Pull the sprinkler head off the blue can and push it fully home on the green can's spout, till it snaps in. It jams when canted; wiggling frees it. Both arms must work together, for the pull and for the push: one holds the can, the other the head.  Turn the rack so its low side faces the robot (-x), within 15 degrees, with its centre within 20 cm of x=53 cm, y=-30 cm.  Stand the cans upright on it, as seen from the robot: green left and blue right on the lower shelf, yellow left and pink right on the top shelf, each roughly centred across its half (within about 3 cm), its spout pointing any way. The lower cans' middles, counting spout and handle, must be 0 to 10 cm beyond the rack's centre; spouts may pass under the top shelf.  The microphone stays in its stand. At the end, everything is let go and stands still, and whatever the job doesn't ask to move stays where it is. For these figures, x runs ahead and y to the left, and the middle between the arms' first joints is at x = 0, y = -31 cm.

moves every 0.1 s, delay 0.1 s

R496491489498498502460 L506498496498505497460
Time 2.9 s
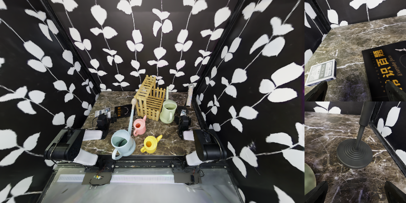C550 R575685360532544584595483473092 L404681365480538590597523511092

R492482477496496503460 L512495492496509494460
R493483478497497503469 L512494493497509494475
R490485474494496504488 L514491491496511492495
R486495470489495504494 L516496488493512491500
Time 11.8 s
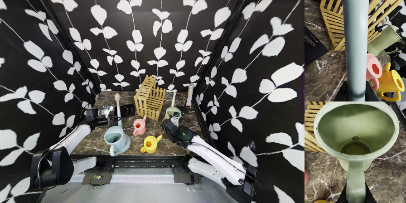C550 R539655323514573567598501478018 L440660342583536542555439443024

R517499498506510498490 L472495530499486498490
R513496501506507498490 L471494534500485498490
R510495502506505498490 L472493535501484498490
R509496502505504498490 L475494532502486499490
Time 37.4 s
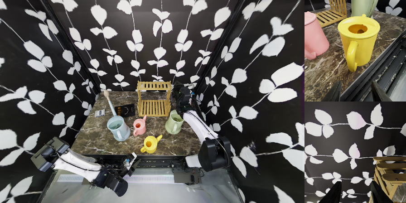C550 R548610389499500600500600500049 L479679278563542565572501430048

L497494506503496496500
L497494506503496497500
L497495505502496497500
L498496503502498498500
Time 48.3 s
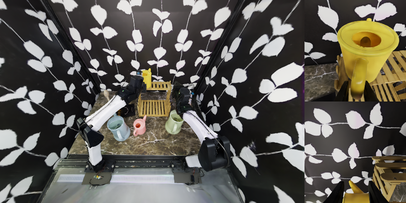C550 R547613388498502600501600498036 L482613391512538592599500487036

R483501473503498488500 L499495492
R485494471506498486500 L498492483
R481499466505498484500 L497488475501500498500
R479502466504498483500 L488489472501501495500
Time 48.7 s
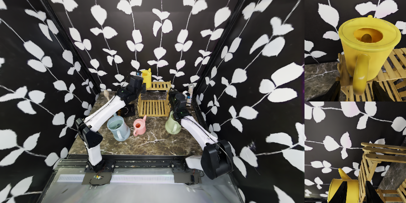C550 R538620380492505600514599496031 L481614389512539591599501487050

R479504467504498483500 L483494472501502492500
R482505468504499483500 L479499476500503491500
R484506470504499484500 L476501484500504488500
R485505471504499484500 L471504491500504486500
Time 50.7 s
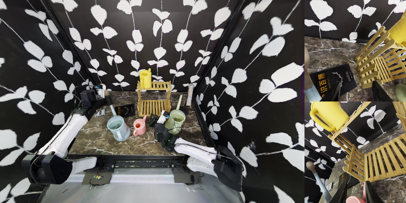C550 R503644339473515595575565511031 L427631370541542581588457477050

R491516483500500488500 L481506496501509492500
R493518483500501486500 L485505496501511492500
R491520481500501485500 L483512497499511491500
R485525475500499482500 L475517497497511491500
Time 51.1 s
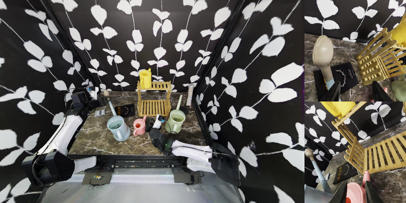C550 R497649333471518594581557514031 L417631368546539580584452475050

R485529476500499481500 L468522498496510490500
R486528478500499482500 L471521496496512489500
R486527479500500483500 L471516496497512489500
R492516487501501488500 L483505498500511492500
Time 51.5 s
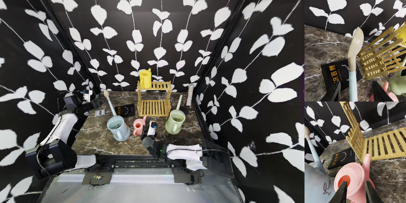C550 R490659323469525592589541519031 L404639367552539576578442476050

R489513488501501489500 L497498499502509495500
R486513487501501488500 L508495499502508497500
R482515484501500487500 L507494501502506497500
R481520482501499485500 L506495502502505498500
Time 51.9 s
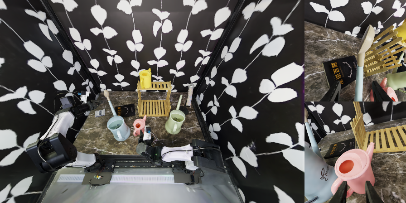C550 R482667316468530590593527524031 L400641366557538573575439473050

R484520485501500485500 L505494503502505498500
R485518486501500486500 L504496503502504498500
R492510492501501491500 L502500502
R495508495501502493500 L501502501
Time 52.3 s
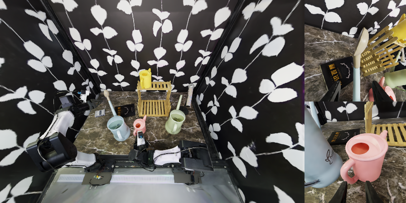C550 R476673311468534589595515528031 L401639367560535572573439470050

R496507497501502493500 L500502501
R493508496501502493500
R495507496501502494500
R497505497501502495500
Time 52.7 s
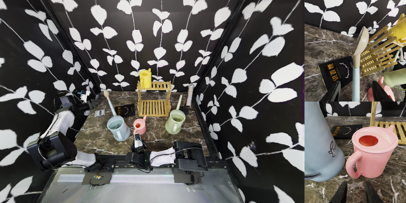C550 R473677308469537588595508530031 L401640367561535571572438469050

R498503498502502496500
R498503499502502496500
R498503499502502496500
R498503499502502496500
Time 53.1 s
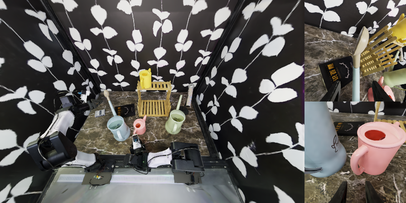C550 R471679307470538587595504531031 L401640367561535571572438469050

R499501499502503496500
R501499501502503497500
R503497502502503498500
R504497503502503499500
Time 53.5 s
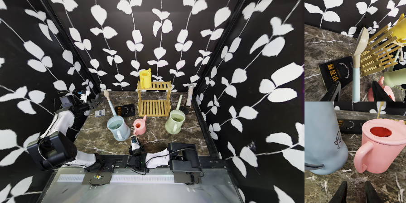C550 R470680306470539587595502532031 L401640367561535571572438469050

R504497503502503499500
R504497503502503500500
R503497503502503500500
R502497502
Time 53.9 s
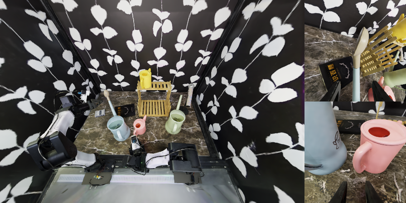C550 R471680307471538588595501531031 L401639367561535571572438469050

R501498501
hold
hold
hold
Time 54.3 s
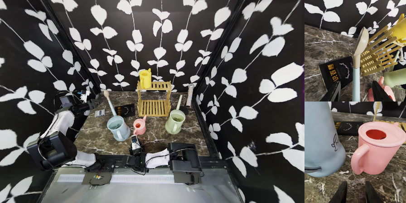C550 R471679307473537589596501529031 L401639367561535571572438469050

hold
R497505509
R494508517500500499500
R494508517
R492507518
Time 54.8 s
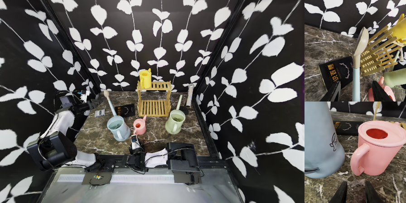C550 R471681309474537589596499528031 L401639367561535571572438469050

R490504515499497501500
R488504514499497502500
R490503512498497502500
R490502510498497502500
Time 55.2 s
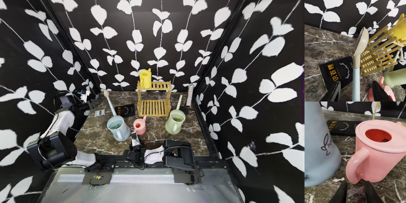C550 R470683314476537590596498527031 L401639367561535571572438469050

R490501508499497502500
R490502509499497502500
R491503509499497501500
R492503510499497501500
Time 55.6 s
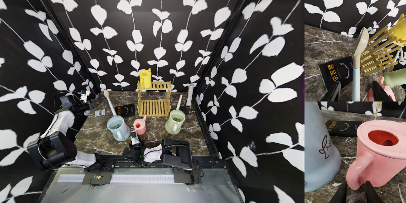C550 R469684317476537590596498527031 L401640367561535571572438469050

R492501508499497502500
R492500504499497502500
R493500502498497502500
R493499501498497502500
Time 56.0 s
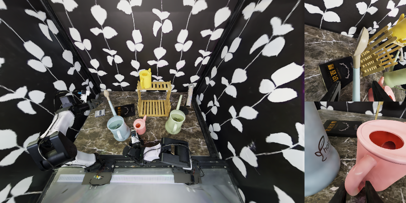C550 R468685318475537590596498527031 L401640367561535571572438469050

R494500501498497502500
R495500501499497502500
R496500502
R498500501
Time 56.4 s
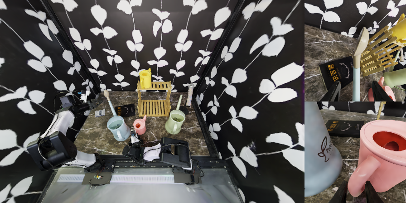C550 R467685319473538589596500529031 L401640367561535572572438469050

hold
R501502499
R502502500
R503502500
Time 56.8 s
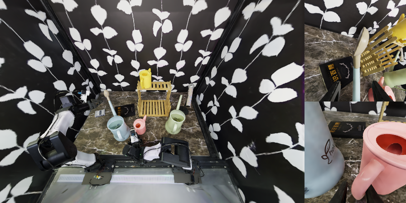C550 R466684319472537588595501530031 L401640367561535572572438469050

R503503500
R503502500
hold
hold
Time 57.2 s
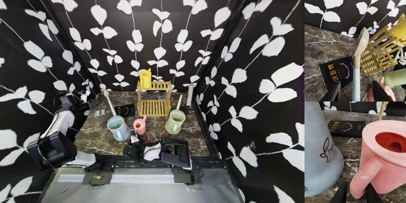C550 R467685319472538588595500530031 L401640367561535572572438469050

hold
R500500500500501500469
R500500500500501500469
R502488502500501500484
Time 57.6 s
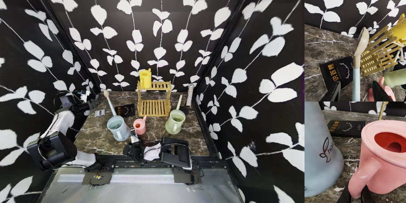C550 R467685319472538588595500530016 L401640367561535572572438469050

R504476503500501500484
R512461510500501499484
R519446518
R524434524
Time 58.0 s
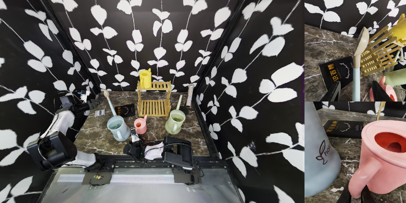C550 R469681320474539588596499529017 L401640367561535572572438469050

R528434526
R529439526
R528443527500498497490
R525441527500497497490
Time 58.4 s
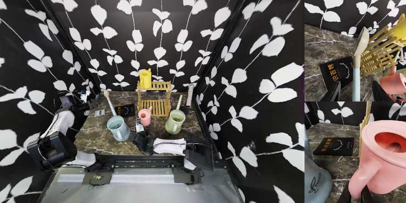C550 R479661331475537590597502526017 L401640367561535572572438469050

R522435527500497498490
R521431526501496499490
R522431525501496499490
R523433525500496498490
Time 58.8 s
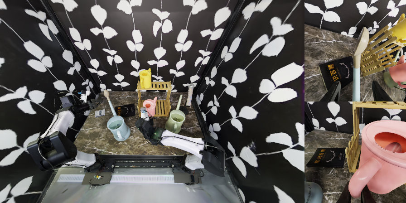C550 R487643342477537590597501524017 L401640367561535572572438469050

R523435526500496498490
R524436527500496498490
R525438528501496499490
R524442530501495499490
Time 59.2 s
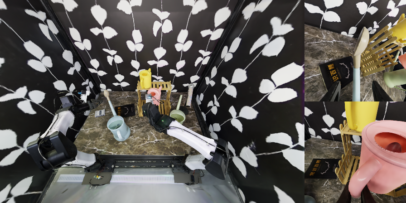C550 R496624354479537590598501522017 L401640367561535572572438469050

R522447533501495498490
R516462534500494497490
R511474533499494497490
R508481530499493498490
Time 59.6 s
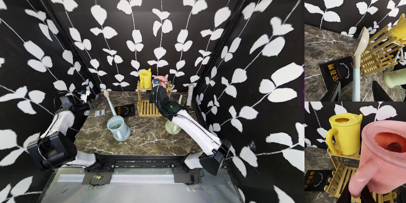C550 R506609367481536591598500521017 L401640367561535572572438469050

R508486531500493499490
R508487531502494500490
R506488529503494501490
R501486522503494502490
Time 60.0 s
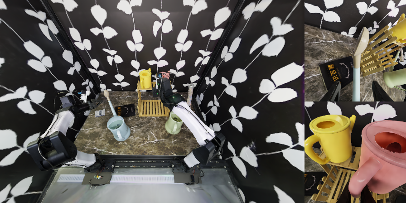C550 R511610379480540589598498522017 L401640367561535572572438469050

R499485517504494502490
R498483514505495503490
R499483512505496503490
R499482512505497503490
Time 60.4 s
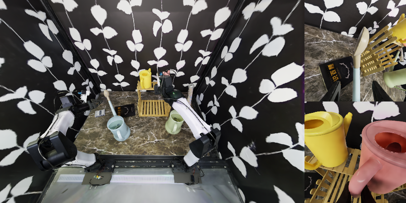C550 R513612386479543588597499524017 L401640367561535572572438469050

R498481510506497503490
R498480509506497503490
R498480508506497503490
R498480509506497503490
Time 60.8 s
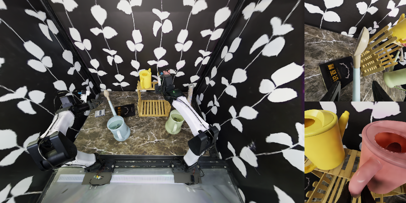C550 R514613388478543588597499524017 L401640367561535571572438469050

R498481510506497503490
R498481507506498502490
R497481505506498502490
R496481502506498502490
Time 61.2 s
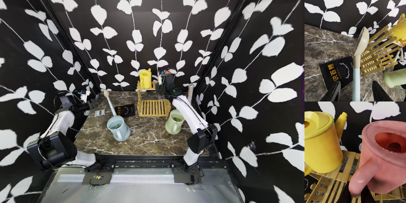C550 R515613391478543588597499525017 L401640367561535571572438469050

R496481502506498503490
R496481502506498503490
R496481502506498503490
R496482502505498502490
R497484501505499502490
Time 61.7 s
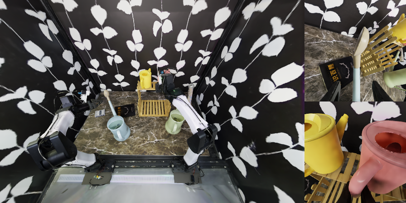C550 R514612391477541588597500526017 L401640367561535571572438469050

R498489501503499501490
R499497500
hold
hold
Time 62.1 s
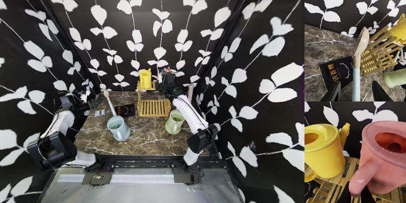C550 R514608391475538589596500527016 L401640367561535571572438469050

hold
R500506499
R499510499500499500490
R498513499
R499514498
R500509497
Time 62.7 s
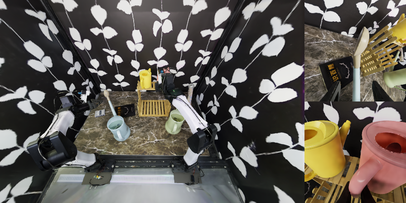C550 R513611392475538589596500527016 L401640367561535571572438469050

R500506496
R500506496502500500490
R501506495
R502504494
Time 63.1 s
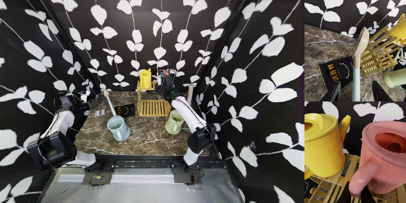C550 R513614393475537589596499528016 L401640367561535571572438469050

R502504493
R502503493
R502504493
R503504493
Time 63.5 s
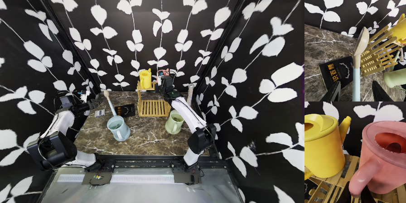C550 R513614393475536590596499528016 L401640367561535571572438469050

R502504493
R502503494
R502503495
R501503497
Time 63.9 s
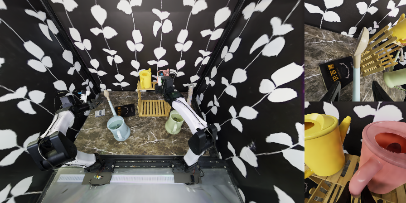C550 R513614392474536590596499528016 L401640367561535571572438469050

R501504497
R501503499
R500503499
R500503500
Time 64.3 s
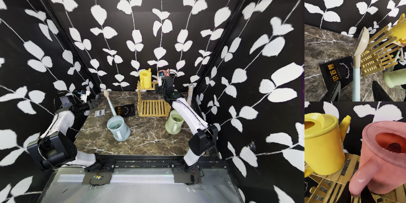C550 R513614391475536590596499528016 L401640367561535571572438469050

R500503500
R500503500
R500503500
R500503500
R500503500
R500503500
R500503500
R500503500
R500503500
R500503500
R500502500
R500503500
R500503500
R500497500501500500526
R500491501503500501526
R501485502506500501521
R500474504510500501500
R502469495511500501500
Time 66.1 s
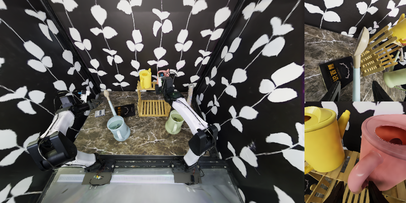C550 R514616391475539589596500527041 L401640367561535571572438469050

R504466485511500501500
R503467473510500501500
R499470465509499501500
R488481462506498500500
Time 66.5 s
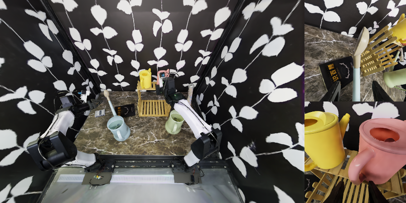C550 R515613385475537590596500527041 L401640367561535571572438469050

R482493464503498500500
R481500471502499499500
R481504473501499499500
R481503473501500499500
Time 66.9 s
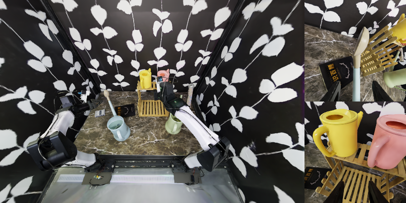C550 R509613373472539588595500531041 L401640367561535571572438469050

R479501469501500500500
R486494479503501501500
R487495480503501501500
R486497478502501501500
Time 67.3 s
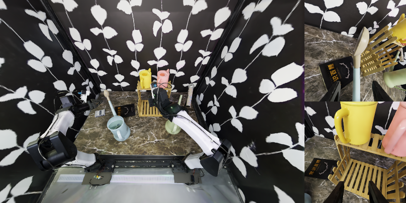C550 R501617362470543585594500533041 L401640367561535571572438469050

R481502472501500500500
R484498479
R485498480502501501500
R484499478502501501500
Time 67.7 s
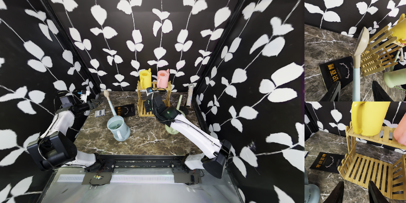C550 R495621354469547583593500536041 L401640367561535571572438469050

R479502472501501501500
R484499478
R486499480501501501500
R484501479500501501500
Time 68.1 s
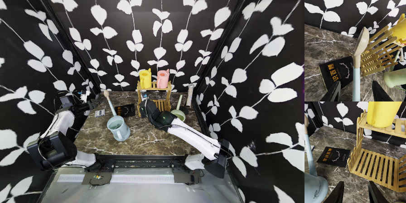C550 R489624345467550580593500538041 L401640367561535571572438469050

R479504474500500501500
R481501480
R481503483500501501500
R478506482499502501500
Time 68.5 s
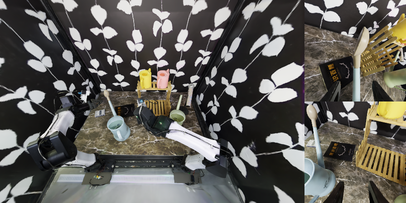C550 R484626336466553578592501540041 L401640367561535571572438469050

R472508475499500500500
R476502481
R478500482500501502500
R477498482500501502500
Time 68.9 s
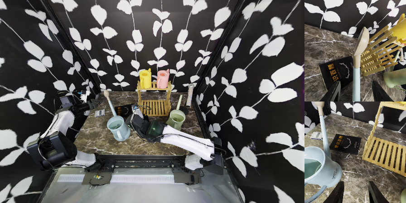C550 R477632327466558574591501542041 L401640367561535571572438469050

R471501476499500502500
R476502481
R478505481500500501500
R478506480499501500500
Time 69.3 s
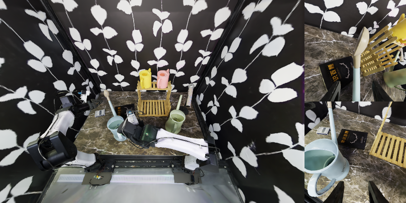C550 R470635318465562570590502543041 L401640367561535571572438469050

R472508474499500500500
R476506480
R478510481499500499500
R478509482499500499500
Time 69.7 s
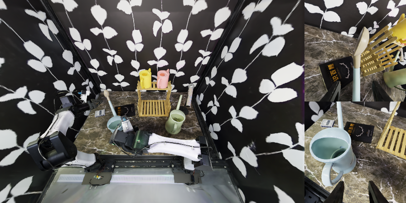C550 R464639310465566567590502544041 L401640367561535571572438469050

R474509479499500500500
R478508483500499500500
R482508487500500499500
R483506491
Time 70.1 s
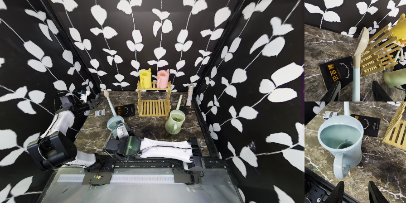C550 R459643303467570564589501545041 L401640367561535571572438469050

R482504492501500500500
R483505492
R485504494501499500500
R486502495
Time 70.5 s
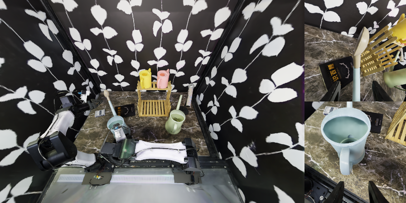C550 R456646299468571562589500545041 L401640367561535571572438469050

R486502496
R485502495502498501500
R485503494
R486502495501498501500
